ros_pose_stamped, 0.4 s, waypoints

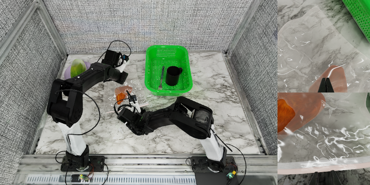R 285 64 14, 78 11 -61, 18 -98 5, 15. L 443 133 109, 48 -29 -83, -52 -86 1, 0. Camera -174 17 863, 56 3 -83, 1 -100 -3
right_pose: {position: {x: 0.2854, y: 0.0637, z: 0.0137}, orientation: {x: -0.894, y: -0.090, z: -0.440, w: 0.017}}
right_gripper: {position: 0.0147}
left_pose: {position: {x: 0.4428, y: 0.1330, z: 0.1093}, orientation: {x: 0.921, y: -0.256, z: 0.282, w: 0.081}}
left_gripper: {position: 0.0000}

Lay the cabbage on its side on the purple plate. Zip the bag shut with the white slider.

right_pose: {position: {x: 0.2864, y: 0.0742, z: 0.0216}, orientation: {x: -0.890, y: -0.090, z: -0.446, w: 0.038}}
right_gripper: {position: 0.0000}
left_pose: {position: {x: 0.4426, y: 0.1369, z: 0.1044}, orientation: {x: 0.924, y: -0.254, z: 0.277, w: 0.074}}
left_gripper: {position: 0.0004}
